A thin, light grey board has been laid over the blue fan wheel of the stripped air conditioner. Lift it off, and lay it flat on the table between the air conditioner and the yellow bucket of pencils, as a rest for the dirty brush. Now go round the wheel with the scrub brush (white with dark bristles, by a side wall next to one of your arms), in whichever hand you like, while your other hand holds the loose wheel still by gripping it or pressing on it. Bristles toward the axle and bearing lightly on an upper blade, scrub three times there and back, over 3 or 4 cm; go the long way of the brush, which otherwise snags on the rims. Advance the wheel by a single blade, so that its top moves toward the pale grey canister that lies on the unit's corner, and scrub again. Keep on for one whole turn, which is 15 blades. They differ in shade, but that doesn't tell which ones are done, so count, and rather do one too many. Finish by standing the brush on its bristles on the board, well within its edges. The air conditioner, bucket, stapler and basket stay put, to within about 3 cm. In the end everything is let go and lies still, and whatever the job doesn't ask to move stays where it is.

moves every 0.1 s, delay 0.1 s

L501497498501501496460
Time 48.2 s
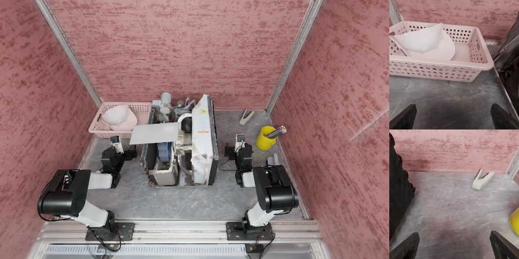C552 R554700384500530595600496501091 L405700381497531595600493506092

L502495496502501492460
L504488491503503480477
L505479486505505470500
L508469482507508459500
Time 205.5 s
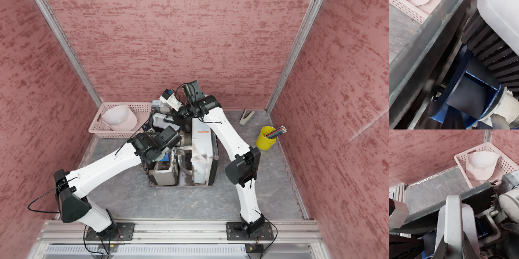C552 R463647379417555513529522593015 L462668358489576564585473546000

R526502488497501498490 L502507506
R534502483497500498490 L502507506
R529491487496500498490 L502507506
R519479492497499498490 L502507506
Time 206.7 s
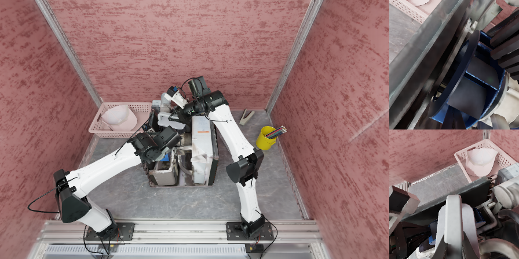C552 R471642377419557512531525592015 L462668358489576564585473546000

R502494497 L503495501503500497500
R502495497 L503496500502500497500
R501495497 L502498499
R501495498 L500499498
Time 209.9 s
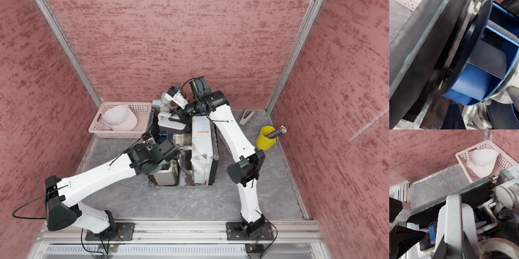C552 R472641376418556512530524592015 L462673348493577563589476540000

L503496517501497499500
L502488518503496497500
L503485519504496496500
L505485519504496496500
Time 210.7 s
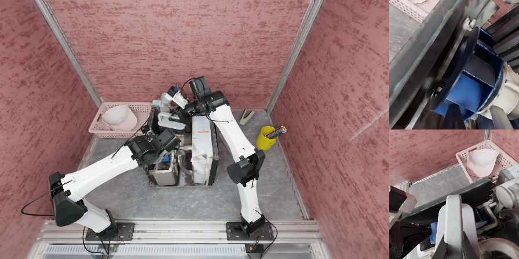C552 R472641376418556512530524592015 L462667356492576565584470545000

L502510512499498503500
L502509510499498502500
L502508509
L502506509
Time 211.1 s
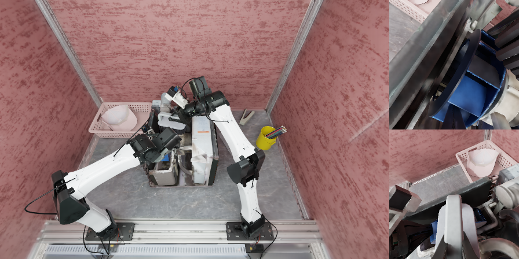C552 R472641376418556512530524592015 L462668357491576564584472546000

L502505508
L502505508
L502505508
L502505508
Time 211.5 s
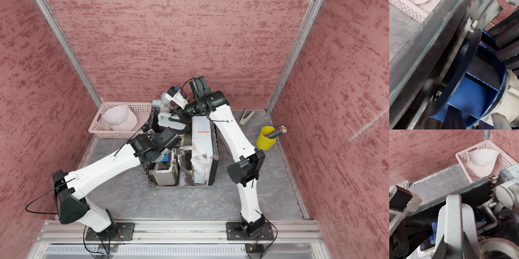C552 R472641376418556512530524592015 L462668357490576564584472546000

L502506508
L502506507
L502506507
L502506507
L502506507
L502506507
R500507499 L502506507
R500514498 L502506507
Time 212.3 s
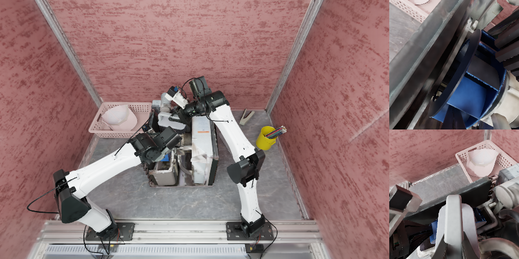C552 R472642376418556512530524592015 L462668357490576564584473546000

R500516497 L502506507
R499509498 L502506507
R489506502 L502506507
R479506506 L502506507
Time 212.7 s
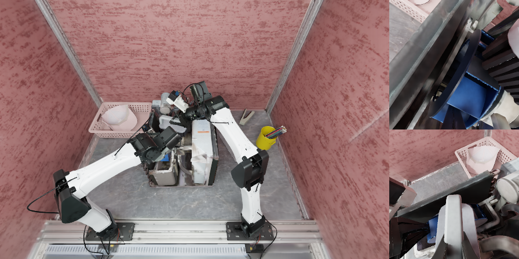C552 R472646375418556512530524592015 L462668357490576564584473546000

R470506509 L502506507
R465507511 L502506507
R486507506 L502506507
R507506500497500498490 L502506507
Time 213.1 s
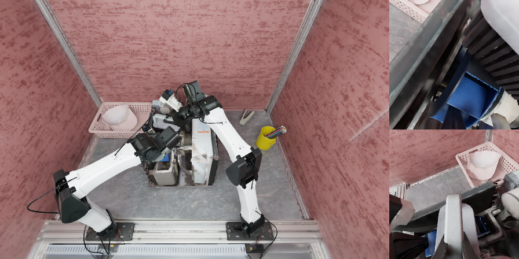C552 R464646377417555512529523593015 L462668357490576564584473546000

R524504494497500498490 L502506507
R532503490498500498490 L502506507
R517504493 L502506507
R495505499 L502506507
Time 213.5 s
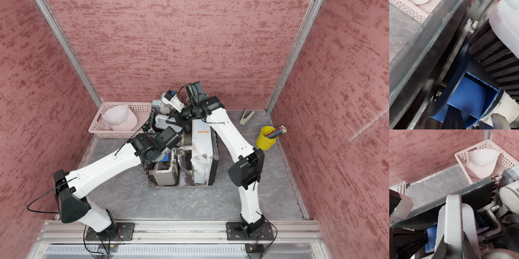C552 R469646376418556513531524592015 L462668357490576564584473546000

R476506504 L502506507
R468507507 L502506507
R485509502498499499490 L502506507
R507509498496500498490 L502506507
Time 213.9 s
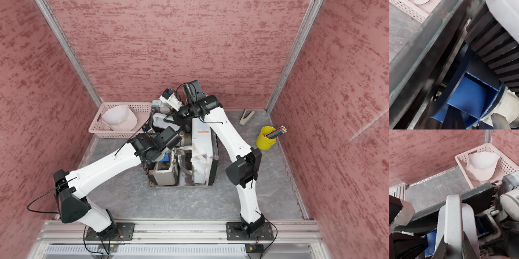C552 R464645377417555513529522593015 L462668357490576564584473546000

R524507494497501498490 L502506507
R532503491498501498490 L502506507
R516504494 L502506507
R494506500 L502506507
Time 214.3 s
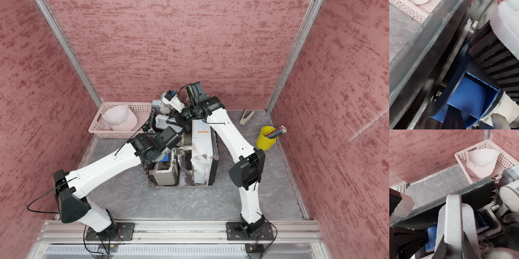C552 R469646376418556513531524592015 L462668357490576564584473546000

R476507505 L502506507
R468507508 L502506507
R485509503498498499490 L502506507
R507509497496500498490 L502506507
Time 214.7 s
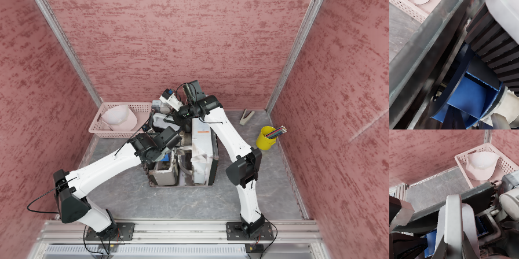C552 R465645377417555513529522593015 L462668357490576564584473546000

R524507492497500498490 L502506507
R532503489497500498490 L502506507
R525492493497500498490 L502506507
R514480498 L502506507
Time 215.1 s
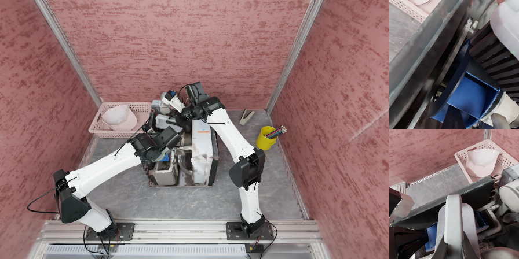C552 R470646376418556513531524592015 L462668357490576564584473546000

R504481498 L503502506501499499500
R500493497499497499490 L503499505502500499500
R501513495495497497490 L504496503503500498500
R501517498494497497490 L504494502503501497500
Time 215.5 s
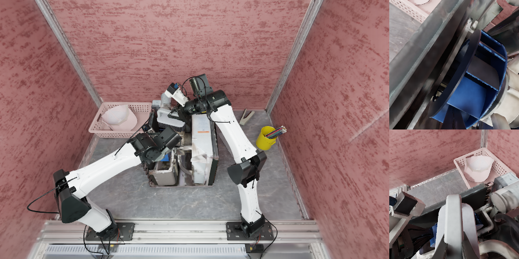C552 R472637376418554516531521593015 L462668358490576564584473546000

R499515500496497498490 L504494502503501497500
R499513501496497499490 L503494502503500497500
R499509501498498500490 L503494502503500497500
R500503500 L504494502503500497500
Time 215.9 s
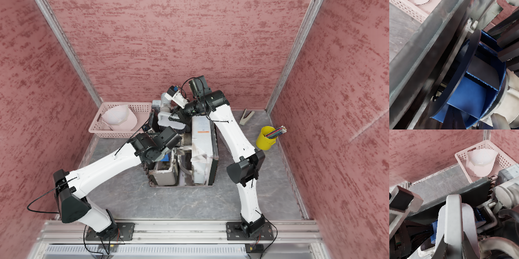C552 R472641376419557512531524592015 L462668358490576564584473546000

R500498499 L504494502503501497500
R500496499 L503494502503501498500
R500495500 L503495502503500497500
R500496500 L503495501502500498500
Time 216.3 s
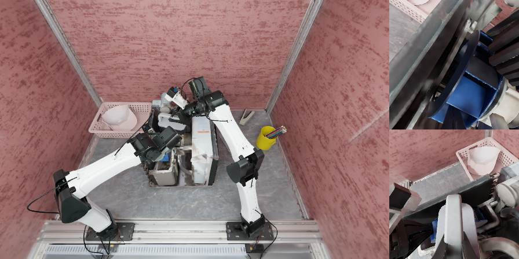C552 R472642376419557510529525592015 L462668358490576564584472546000

R500496500 L501497499
R500497500 L499499498
R501496499 L498500497
R501496499 L497500497
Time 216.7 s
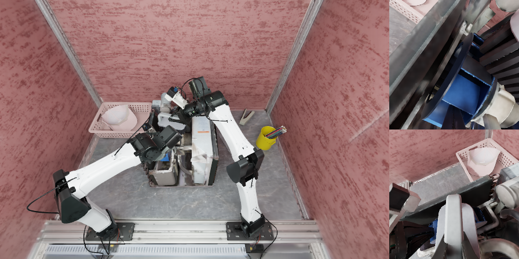C552 R471642376418557511529525592015 L463667359492575566583469546000

R501496499 L497500496
R501496498 L497500497
R501496499 L498500497
R501497499 L498500497
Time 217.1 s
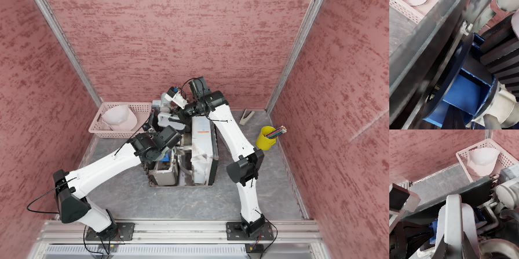C552 R471642376418557511529525592015 L463667359492575566583469546000

R501497499 L498499498
R501498499
hold
hold
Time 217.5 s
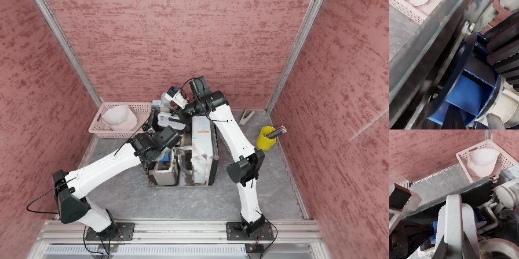C552 R472641376418556511529524592015 L462667358491575565584470546000

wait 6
R499502501 L501497498501501499500
R499502501 L501494496502502498500
R499502501 L501492493502502498500
L500492491502503497500
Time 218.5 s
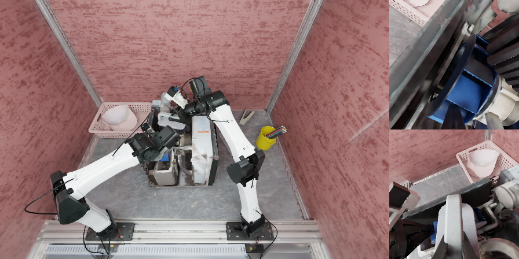C552 R472641376418556511529524593015 L462665358492575566583469546000

L502496489502503498500
L502498488501504499500
L503508484499505502500
L503516481497506504500
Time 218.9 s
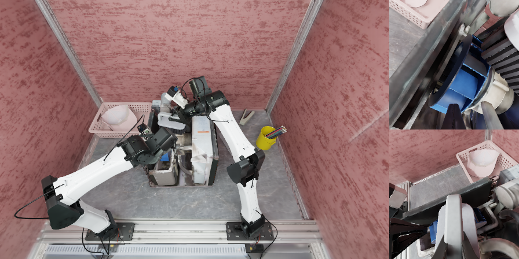C552 R472641376418556511529524593015 L462662354497573568584465542000

L502528481495506507500
L502534483494505509500
L501529493495502508500
L502521502496500506500
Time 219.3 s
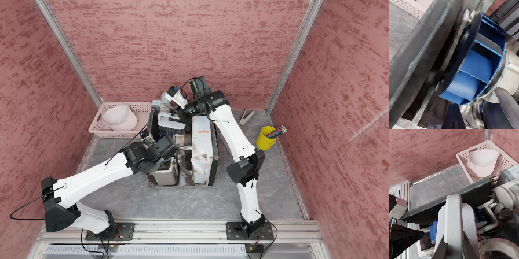C552 R472641376418556511529524593015 L462669349495576565588472539000

L502516509497498504500
L502516512497497504500
L502508513499497502500
L502501515500497500500
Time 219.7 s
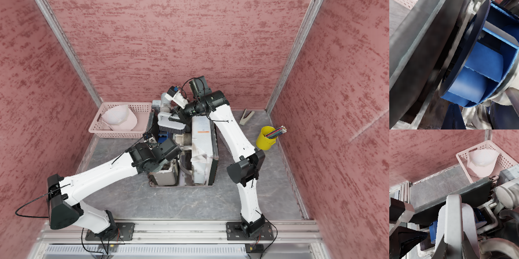C552 R472641376418556511529524593015 L462673350491578563588477541000

L503493516502497498500
L503490517503496497500
L503491518503496497500
L502492519502496497500
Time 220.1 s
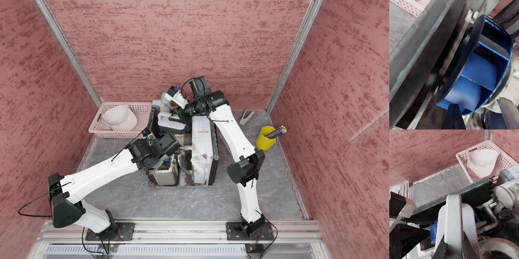C552 R472641376418556511529524592015 L462669353492576564586473543000

L502498518501496499500
L502503517500496501500
L502511514498497503500
L501517511497498504500
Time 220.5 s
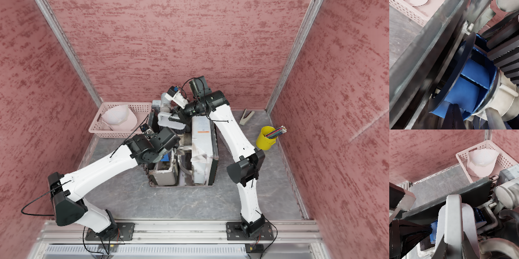C552 R472641376418556511529524592015 L462665357492575566584469545000

L501519508497499504500
L501520506496499504500
L501520506496499504500
L501520506496499504500
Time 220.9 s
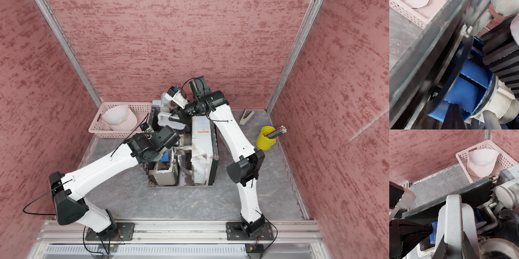C552 R472641376418556511529524592015 L462665358492574567583468545000

L501520506496499504500
L501520506496499504500
L501520506496499504500
L501521505495499504500
L501521504495500504500
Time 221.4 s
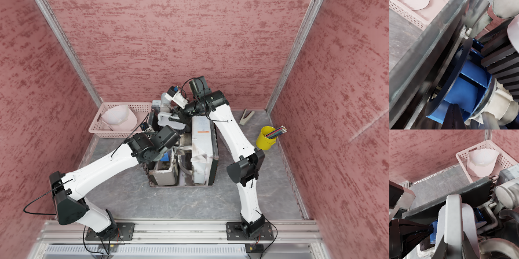C552 R472641376418556511529524592015 L462664358491573568583468545000

L501521503495500503500
L501522503494500503500
L501522502494500503500
L501522502494500504500
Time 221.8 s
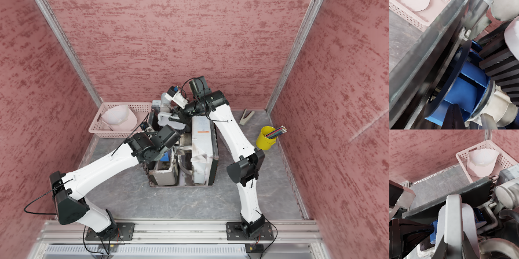C552 R472641376418556511529524592015 L462664359491573568583467546000

L500500500500500500500
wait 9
L500500500
L501499498500501499500
L502497497500501498500
L502497495499502498500
L502496492499503497500
L502497490499503497500
L502497488499504498500
L501496488500503498500
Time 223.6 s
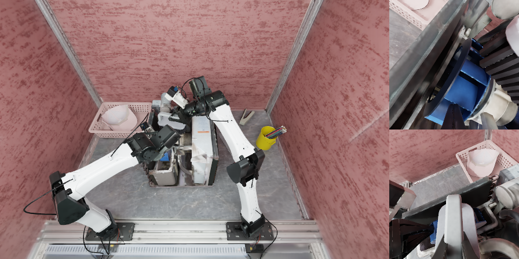C552 R472641376418556511529524592015 L462664358492573567583467545000

L501496490500503498500
L501496491500503498500
L501496492500503498500
L502495493
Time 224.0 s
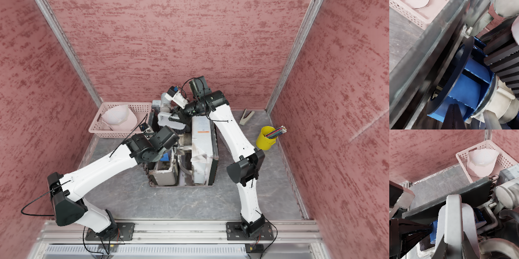C552 R472641376418556511529524592015 L462665358493574567583467545000

L502495493
L502494494
L501495495
L501497497
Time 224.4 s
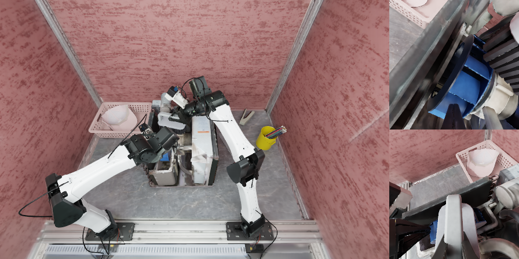C552 R472641376418556511529524592015 L462664356494574567583466544000

hold
hold
hold
hold
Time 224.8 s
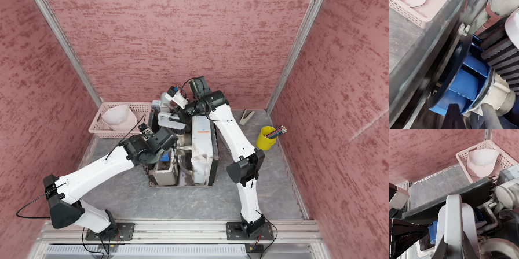C552 R472641376418556511529524592015 L462663356496574568583466543000

hold
L501505501500499502500
L501509501499499503500
L501512504498498504500
L500513509498497504500
L499511511498496504500
L499507512499496503500
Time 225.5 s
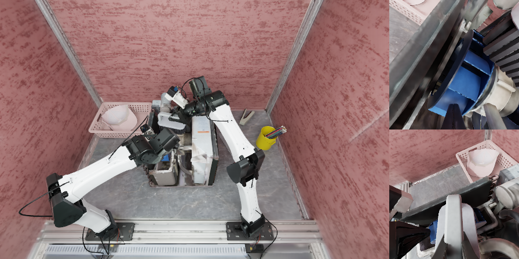C552 R472641376418556511529524592015 L463666356494575566585469543000

L499504511500496502500
L497503512500496502500
L496506511500496502500
L496509511499495503500
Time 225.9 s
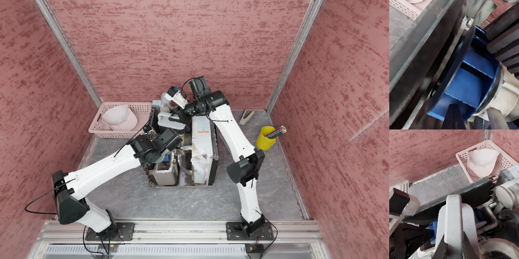C552 R472641376418556511529524592015 L463668357492576565585471544000

L496508510499496503500
L497506509500496502500
L497506509500496502500
L497506510500496502500
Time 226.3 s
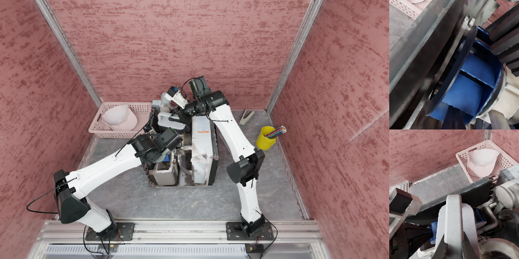C552 R472641376418556511529524592015 L463669357491576564585472545000

L497506509500496502500
L497506509500496502500
L497506509500496502500
L497506509500497501500
L497506508501497501500
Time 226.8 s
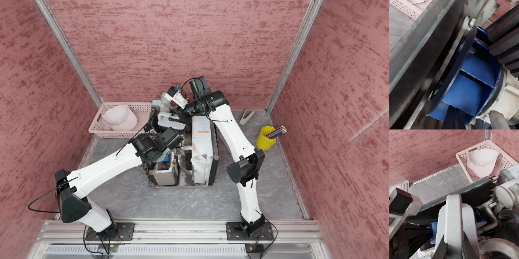C552 R472641376418556511529524592015 L463668357490576564585473545000

L497506508501497501500
L497506508501497501500
L497506508501497501500
L497506508501497501500
R500507498 L497505509501497501500
R500513496 L498505510501497501500
R501517495 L498505510501497500500
R502507494 L498505510501496500500
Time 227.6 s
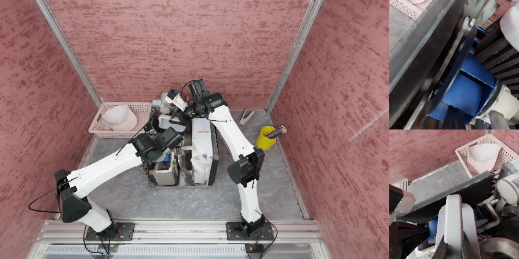C552 R472646376418557510529525592015 L463668357490576564585473545000

R492505497 L497506509501497501500
R482505500 L498506509501497501500
R473505503 L498506509501497501500
R468505507 L498506509501497501500
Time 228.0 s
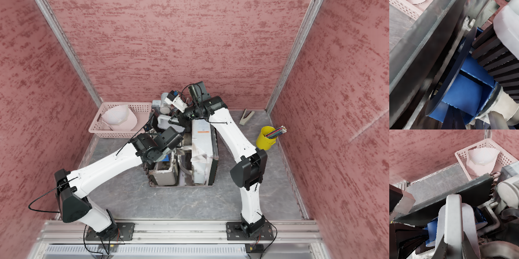C552 R468646376418555512529523593015 L463668357490576564585473545000

R488505503 L498506509501497501500
R510503497497501498490 L497506509501497501500
R526503490497501498490 L498506509501497501500
R534502486497501498490 L498506509501497501500
